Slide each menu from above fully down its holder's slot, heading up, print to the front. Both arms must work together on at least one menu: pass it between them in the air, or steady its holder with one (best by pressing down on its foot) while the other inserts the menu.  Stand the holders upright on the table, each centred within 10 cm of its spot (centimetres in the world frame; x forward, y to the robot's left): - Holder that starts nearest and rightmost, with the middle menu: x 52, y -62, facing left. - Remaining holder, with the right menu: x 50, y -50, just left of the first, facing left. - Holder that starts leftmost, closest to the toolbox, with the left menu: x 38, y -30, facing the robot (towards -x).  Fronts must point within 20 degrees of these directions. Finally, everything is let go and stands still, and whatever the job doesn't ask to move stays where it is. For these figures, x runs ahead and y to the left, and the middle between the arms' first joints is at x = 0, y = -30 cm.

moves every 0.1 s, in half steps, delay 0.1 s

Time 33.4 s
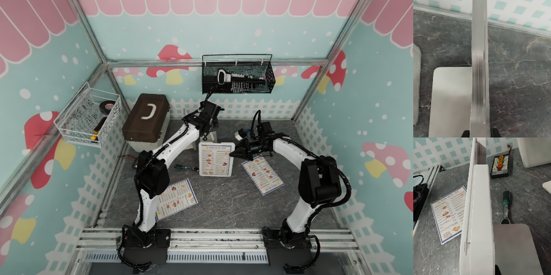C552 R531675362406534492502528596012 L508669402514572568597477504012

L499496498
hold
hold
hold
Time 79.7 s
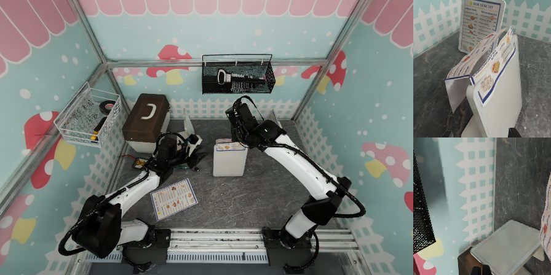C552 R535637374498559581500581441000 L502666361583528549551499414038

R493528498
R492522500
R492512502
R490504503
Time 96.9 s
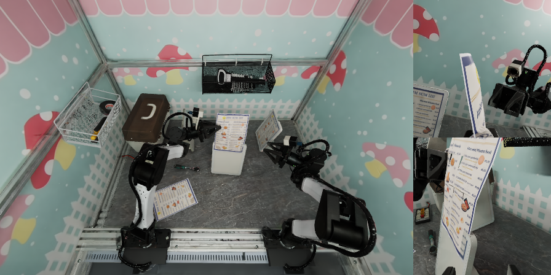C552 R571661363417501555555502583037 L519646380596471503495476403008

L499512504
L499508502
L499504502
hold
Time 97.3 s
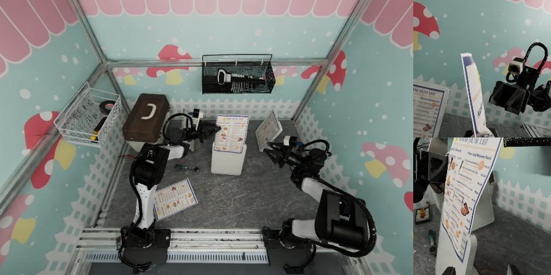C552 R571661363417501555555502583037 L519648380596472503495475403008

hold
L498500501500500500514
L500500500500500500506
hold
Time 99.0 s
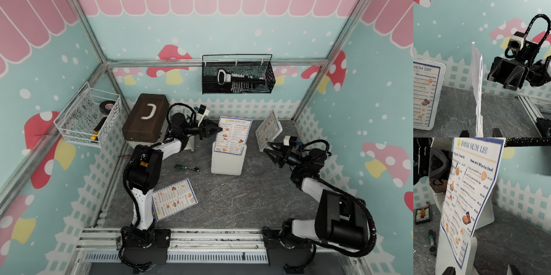C552 R571661363417501555555502583037 L521650380600493494492474404015

L493476496
L493468496
L493466496508500498500
L493464496508500498500
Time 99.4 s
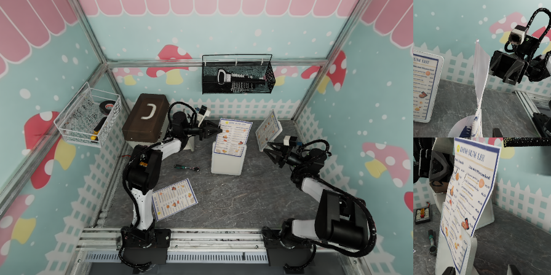C552 R571661363417501555555502583037 L521652380600496492491472404015

L496468495508500498500
L496476495506500498500
L499490498
hold
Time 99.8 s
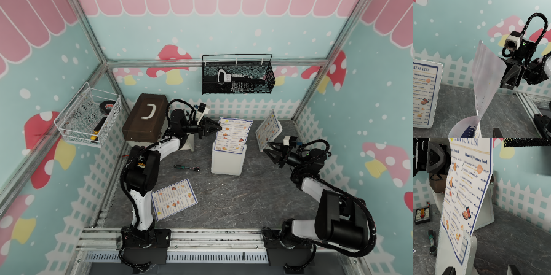C552 R571661363417501555555502583037 L520647380600495492491476403015

L501506502
L501506502
L501506502
L501506502
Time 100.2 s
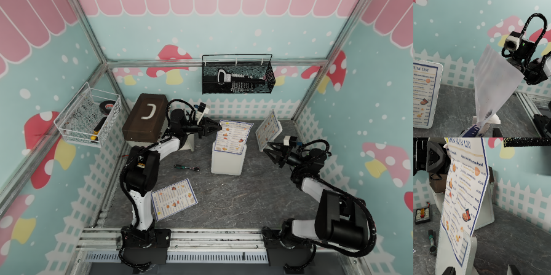C552 R571661363417501555555502583037 L520647379600495492491476403015

L501504502
L501504502
L501504502
L501504502
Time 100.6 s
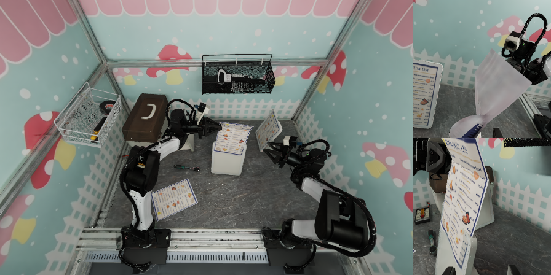C552 R571661363417501555555502583037 L520647379600495492491476403015

L501504502
L501504502
L501504502
L501504502
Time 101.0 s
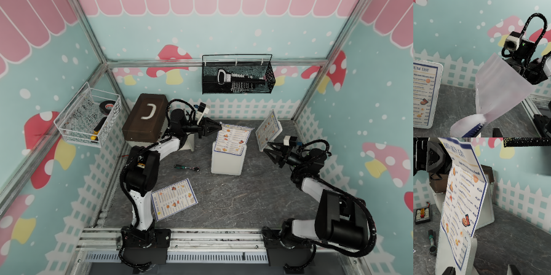C552 R571661363417501555555502583037 L520647379600495492491476403015

L501504502
L501504502
L502510499499500504505
L505514496499502511505
L511516493498504515505
L513510488498506517500
L517498485500506516500
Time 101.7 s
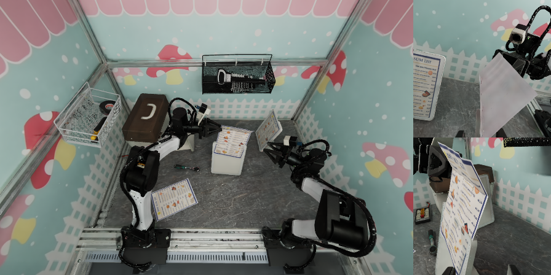C552 R571661363417501555555502583037 L521651381600501493493473404021

L518490483501506518500
L518480483500506515500
L518476483499506513500
L513478486498504509500
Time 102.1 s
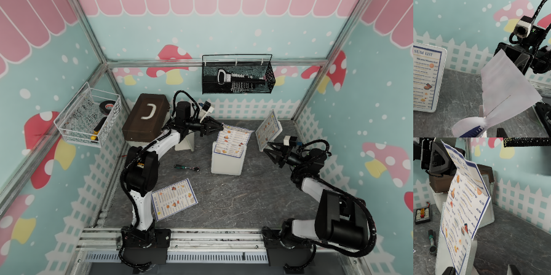C552 R571661363417501555555502583037 L522649382599508491493473404021

L512478491
L512478492499502502496
L513478494
L514476496
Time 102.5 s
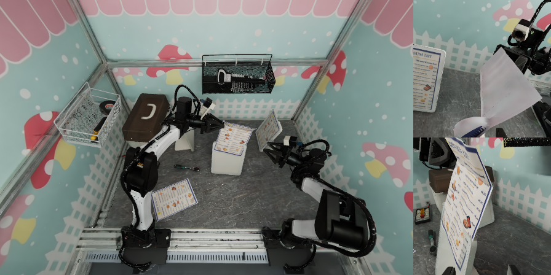C552 R571661363417501555555502583037 L523645382599510491494473404019

L516476498
L516480500
L516488500
L516502500494502502500
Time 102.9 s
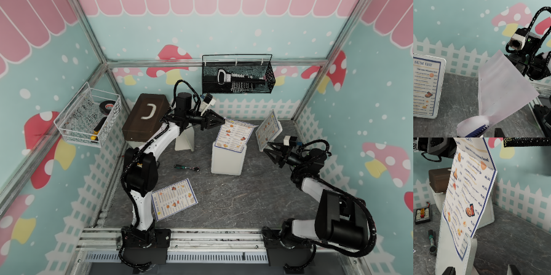C552 R571661363417501555555502583037 L523639382599510491494475403017

L514510498492502502500
L514514498492502502500
L514512496494502502500
L514512496494502502500
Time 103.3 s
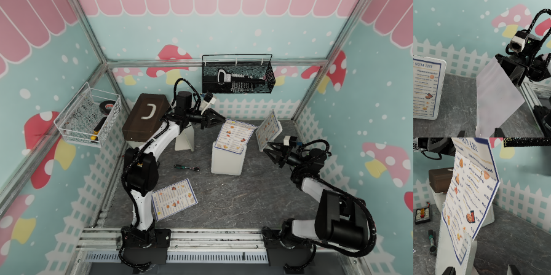C552 R571661363417501555555502583037 L523639382599510491494475403017

L514512496494504502500
L512510497494502502500
L506508500
hold
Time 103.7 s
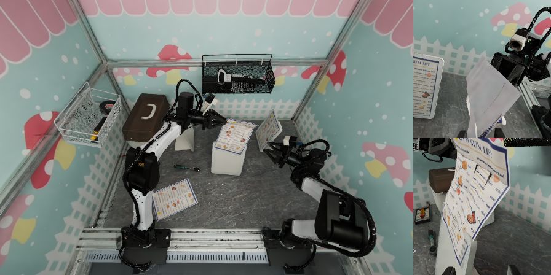C552 R571661363417501555555502583037 L525640382599510490493473404017

hold
hold
hold
hold
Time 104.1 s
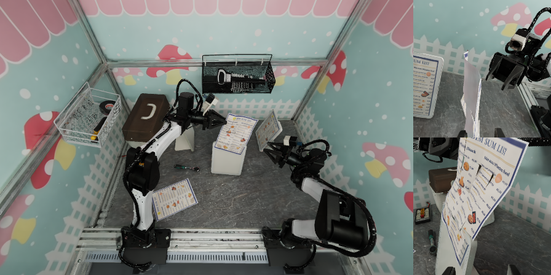C552 R571661363417501555555502583037 L525640382599510490493472404017

hold
L500498500502500499504
L502498499
L502498499502500499508
L504498499500500500506
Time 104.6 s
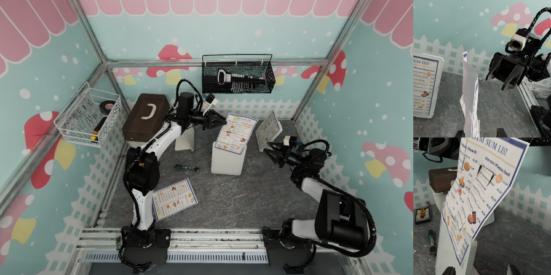C552 R571661363417501555555502583037 L525640382599510490493472404023

L506498498502500499505
L510498497
L508498500
L504498501
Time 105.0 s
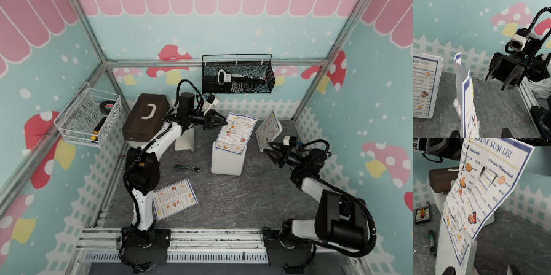C552 R571661363417501555555502583037 L526640381599511490493472404028

hold
hold
hold
hold
hold
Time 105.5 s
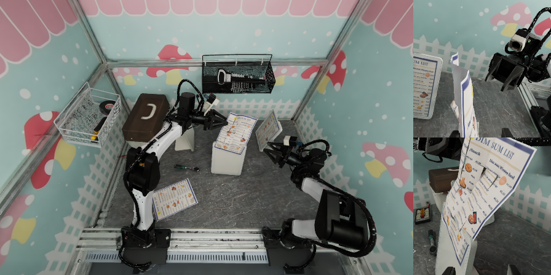C552 R571661363417501555555502583037 L526640381599510490493472404028

hold
hold
hold
hold
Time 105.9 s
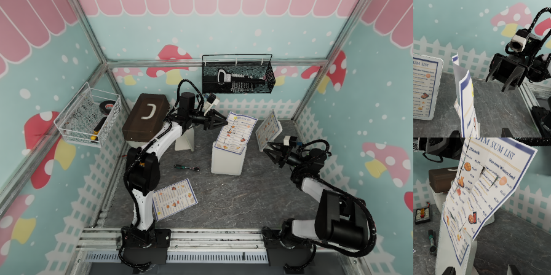C552 R571661363417501555555502583037 L526640382599510490493473404028

hold
hold
L500500500500502508500
L500500500500504515500
L501504496499506521495
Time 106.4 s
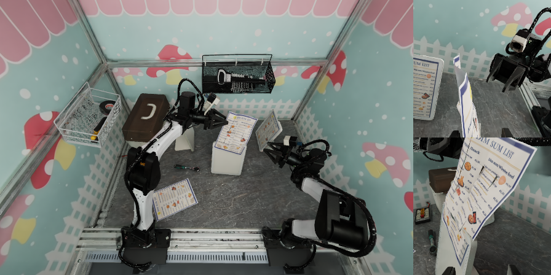C552 R571661363417501555555502583037 L527639383599511490493474404028

L497518488497506526495
L498532484491506521493
L497540482488504516493
L495538483487504512493
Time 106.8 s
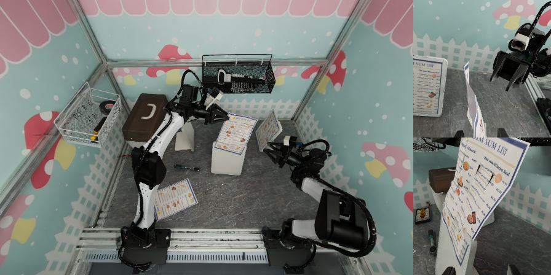C552 R571661363417501555555502583037 L527637383597520488493476403018

L497526488491502506493
L498518492495502505493
L498514492497502503495
L498510492497502503495
